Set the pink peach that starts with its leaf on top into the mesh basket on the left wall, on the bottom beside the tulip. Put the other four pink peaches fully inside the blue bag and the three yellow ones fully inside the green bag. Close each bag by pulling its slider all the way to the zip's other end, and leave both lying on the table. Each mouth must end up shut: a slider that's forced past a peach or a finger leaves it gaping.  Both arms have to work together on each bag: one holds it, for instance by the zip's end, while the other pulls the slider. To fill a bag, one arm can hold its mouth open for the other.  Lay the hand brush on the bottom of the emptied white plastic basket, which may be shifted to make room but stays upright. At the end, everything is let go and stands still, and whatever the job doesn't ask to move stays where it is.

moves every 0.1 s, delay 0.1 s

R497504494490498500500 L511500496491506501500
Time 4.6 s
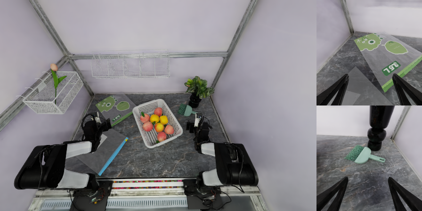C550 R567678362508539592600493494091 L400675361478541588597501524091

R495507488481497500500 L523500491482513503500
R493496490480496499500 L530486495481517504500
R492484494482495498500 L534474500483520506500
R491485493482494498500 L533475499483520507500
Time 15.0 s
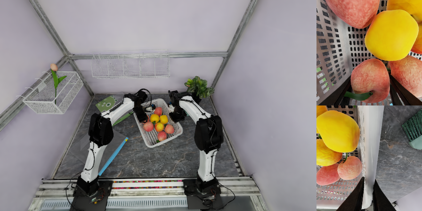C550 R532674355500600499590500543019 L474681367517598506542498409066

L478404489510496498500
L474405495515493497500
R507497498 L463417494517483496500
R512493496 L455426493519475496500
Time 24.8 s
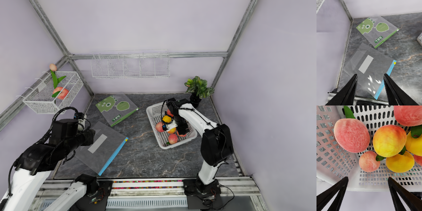C550 R542670341525597504477502597090 L413641314487575565599516502051

L524564466487522506495
L524563467488522505494
L524563468489522504500
L516540479494514502500
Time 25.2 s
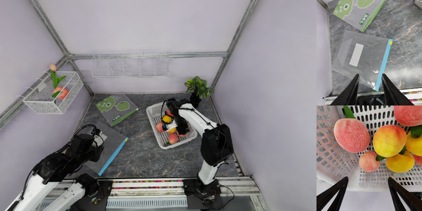C550 R542670341525597504477502597090 L421663303496584554595520475044

L509518490498506500500
L504500500
L501498502
L501498502
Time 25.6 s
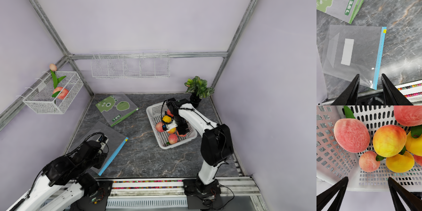C550 R542670341525597504477502597090 L423668300499586551593520468043

L501498502
L501498502
L500499502
L500499502
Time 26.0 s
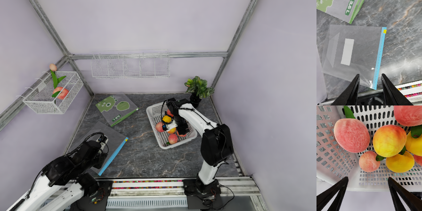C550 R542670341525597504477502597090 L423667300499586551593519469043

hold
hold
hold
hold
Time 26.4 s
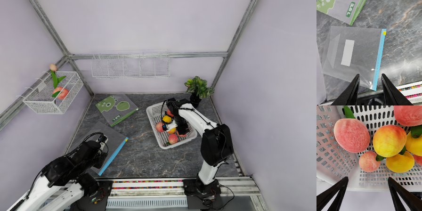C550 R542670341525597504477502597090 L423667301499585552593519469043

hold
L507523487495507502495
L514546475491514504495
L512541476491512503500
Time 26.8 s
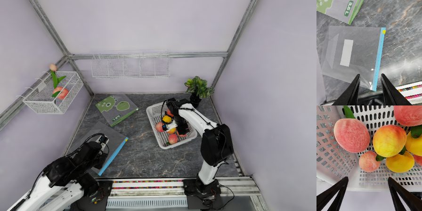C550 R542670341525597504477502597090 L425674297501587549590520461039

L505520488495504501500
L501500500500497498500
L501498501
L500498500
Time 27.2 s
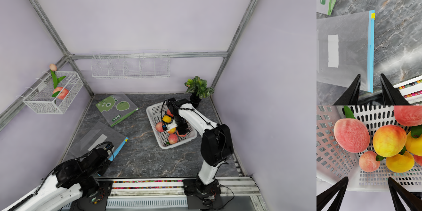C550 R542670341525597504477502597090 L426679294502589545587520455039

L500498500
hold
hold
hold
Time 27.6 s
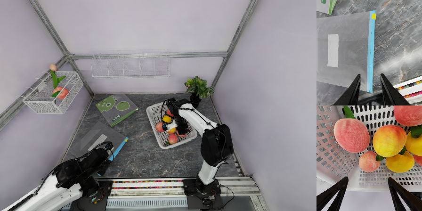C550 R542670341525597504477502597090 L426679294503589545588519457039

hold
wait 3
R497513505502500501500 L505506508501502498500
R494526509504500502500 L509515516503504495500
R496536509504500501500 L506527518502505497500
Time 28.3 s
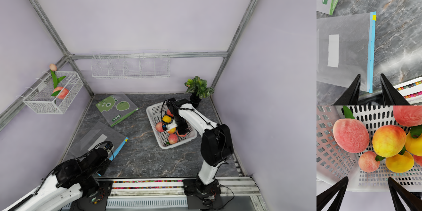C550 R541672341525597505477501597090 L427679296503588547589519459039

R499539509503499501500 L503536514500507500500
R503539506501499500500 L505530511500508501500
R507541502498500499500 L506524510500508500500
R505532501 L506519508500507500500
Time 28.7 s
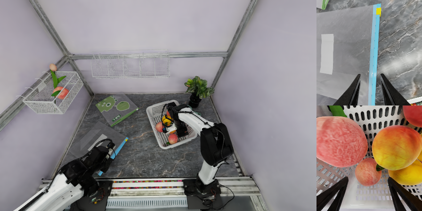C550 R543682341524597506478499598090 L426688299503589546588520457039

R502523502 L504518505499505500500
R499514503499498500495 L504514502498505500495
R499511502499498500495 L503511500499504499495
R500511500498498500491 L503508500499503499491
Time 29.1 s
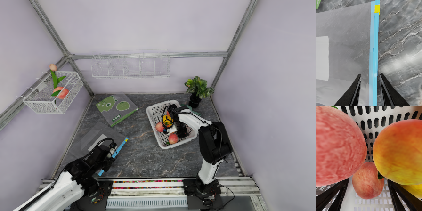C550 R543685342524597506478499598086 L426691301503589546587521455035

R500511499498498499491 L503508498499503499491
R500510498497498499491 L502507498499502499491
R500508498498499499491 L502508498498502499491
R500504499499499500491 L501506498498502500491
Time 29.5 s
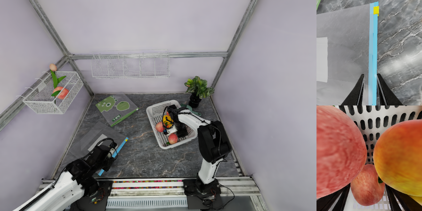C550 R544687342525597505477501597073 L426692301504589546586520454022

R499501499500500500491 L501504499499501500491
R500500500500500500491 L501502499499501500491
R500499500500500500491 L500502499500501500495
R500499500500500500491 L500501499500500500495
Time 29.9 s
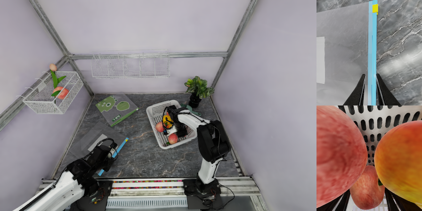C550 R544688342525597505476501597068 L426693301504589545586520453021

R500499500500500500495 L500501499500500500495
R500499500500500500495 L500499500500500500506
R500499500500500500495
R500499500500500500506
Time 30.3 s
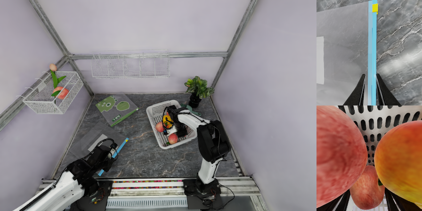C550 R544688342525597505476501597067 L426693301504589545586520453021

hold
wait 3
R499473489496500498500 L498486496498500501500
R499447479491500496500 L496473491496500502500
R492425484494501499500 L500459495497500499500
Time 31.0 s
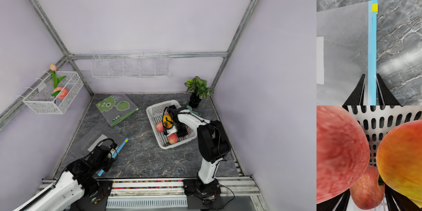C550 R544683340526596502476505597067 L426690300504590544586519452021

R486416488498501501500 L503453498497500497500
R479425490500502506500 L502456503496497493500
R475437490500503510500 L500458507495494491500
R469459487498504515500 L496461514494490489500
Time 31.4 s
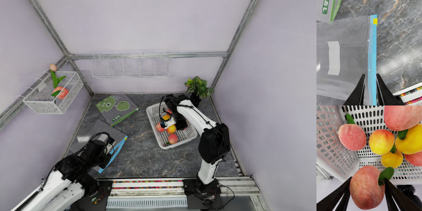C550 R536660343521598506475499597068 L427674303508589545589514457021

R465476485497504518500 L496461519494489486500
R462489484495504520500 L496461522494488484500
R458491487496504523500 L498460524495488483500
R455489491498505525500 L500459524495489482500
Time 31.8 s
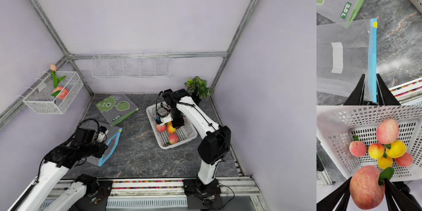C550 R527655340505600502478499597068 L423661311513589543596499472021

R452486494500505526500 L500459524496488482500
R450484496501505527500 L497458527497486482500
R450482497502505528500 L495457529498484483500
R450481497502505529500 L498471519498488487500
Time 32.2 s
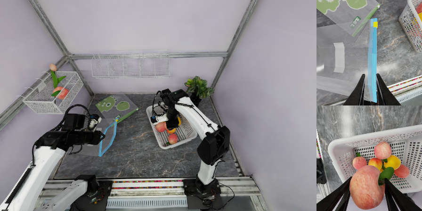C550 R515655338485599499481498598068 L421648322520588543598484487021

R451481496502504529500 L502484507498493491500
R450481496502504529500 L504496497498497495500
R449480496502504529500 L503498497498498496500
R449479497502504529500 L502497499499498497500
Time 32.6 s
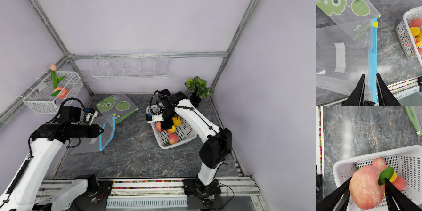C550 R503653336464593499486495599068 L421645324523587544597478492021

R448477498503504530500 L501497499
R448475499503504531500 L501497500
R449473500503504531500 L500497501
R449470500504503531500 L500498501
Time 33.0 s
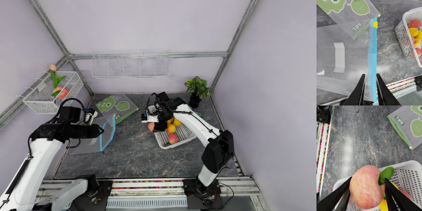C550 R491653334445583500491494599068 L421644324524587543597476494021

R449468500504503532500
R449467499504503532500
R449465500504503533500
R450462500505503533500
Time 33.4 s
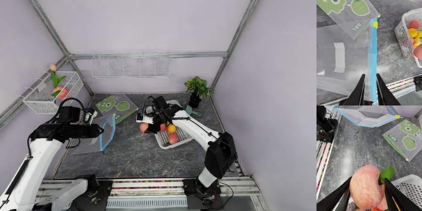C550 R479652332428569502497493600068 L421644324524587543597476494021

R451460500505503533500
R452457499505503534500
R453455499505502534500
R455456497504503534500
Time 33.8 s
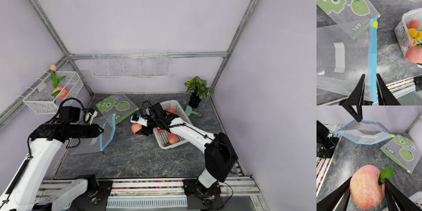C550 R466652331415552505502494600068 L421644324524587543597476494021

R456457497503503533500
R455465497501503530500
R453473499499503526500
R450483501497502521500
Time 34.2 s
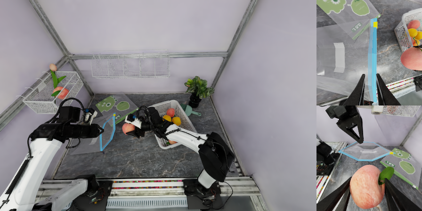C550 R453647328405531507506496600068 L421644324524587543597476494021

R448490502496502518500
R462484504499502515500
R477472507502503513500
R490464507505503512500
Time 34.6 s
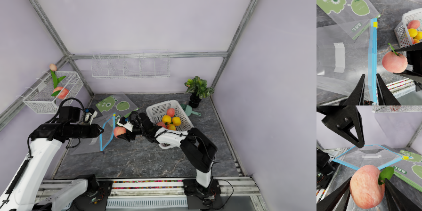C550 R442654326404527505506505600068 L421644324524587543597476494021

R492463508506503511500
R494467506505502510500
R494469505505502510500
R495473503505501509500
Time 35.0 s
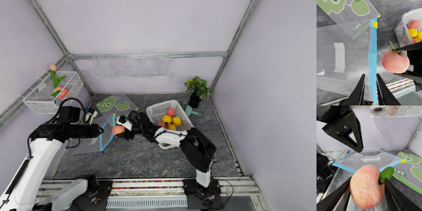C550 R441650328403522507508504600068 L421644324524587543597476494021

R497480502504500506500
R498486500503500504500
R499491499
R500496498
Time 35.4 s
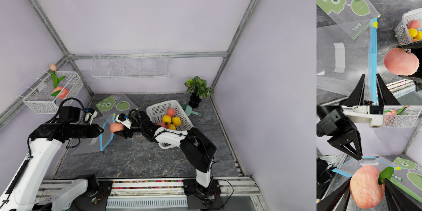C550 R440646329402517508508501600068 L421644324524587543597476494021

R501498499
R501499499
hold
hold
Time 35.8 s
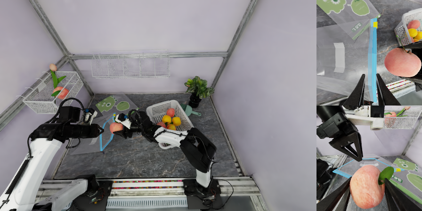C550 R440645328402516508508500600068 L421644324524587543597476494021

hold
R501502500
R501503500
R501503500
R501503500
R501503500
R492509501
R483516502
R475521503
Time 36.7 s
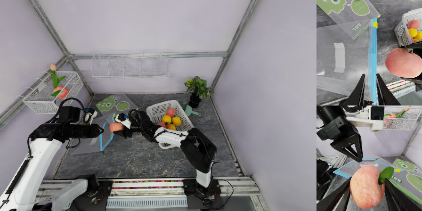C550 R439644328402516508508500600068 L421644324524587543597476494021

R469526504
R468530505
R469527506
R469524506
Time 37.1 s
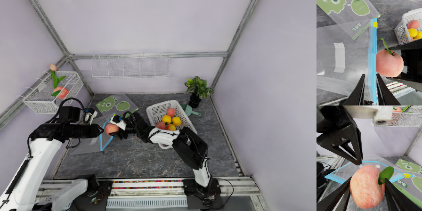C550 R430650328402517507507500600068 L421644324524587543597476494021

R469522506
R469524505
R469525505
R478521504
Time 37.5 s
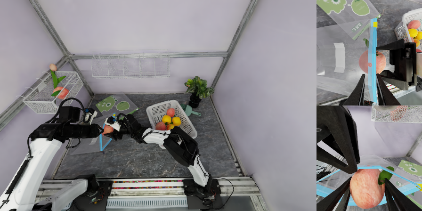C550 R421654329402517507507499600068 L421644324524587543597476494021

R487516504
R494513503
R495511504
R495511503
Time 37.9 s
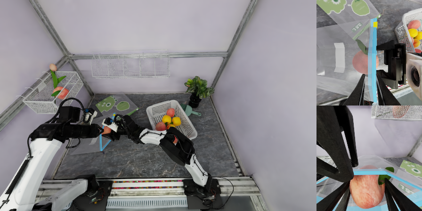C550 R419655329402517508508499600068 L421644324524587543597476494021

R495512503
R496511502
R498510501
R499505500
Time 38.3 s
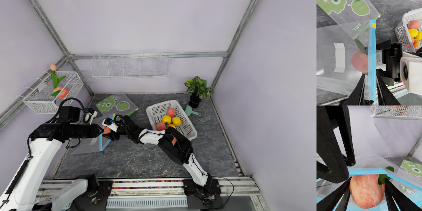C550 R418658330402517508508500600068 L421644324524587543597476494021

hold
hold
hold
hold
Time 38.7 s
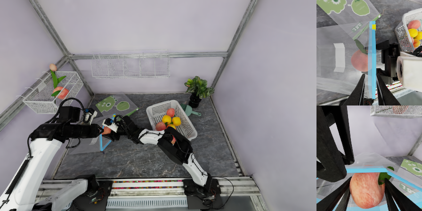C550 R418658330402517508508500600068 L421644324524587543597476494021

hold
R500500500500500500524
R500500500500500500524
R500500500500500500514
hold
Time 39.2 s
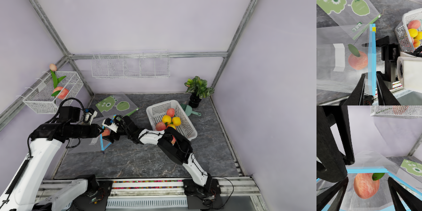C550 R418658330402517508508500600090 L421644324524587544597476494021

hold
hold
hold
hold
